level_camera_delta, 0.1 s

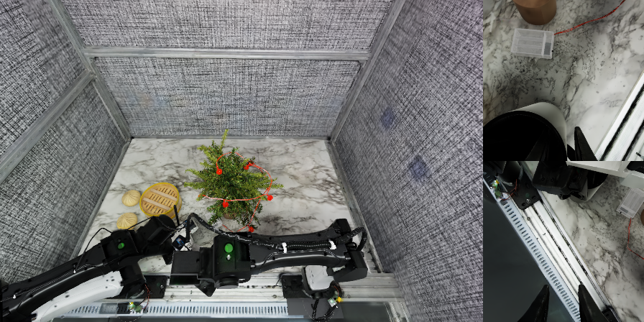R -89 645 145, -29 94 18, 53 1 85, 29. L -192 771 257, 46 83 33, 58 1 -82, 25. Camera 860, 1 77 64, 100 -1 0

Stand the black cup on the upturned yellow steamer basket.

R500500500500500500501 L500500501499498500475
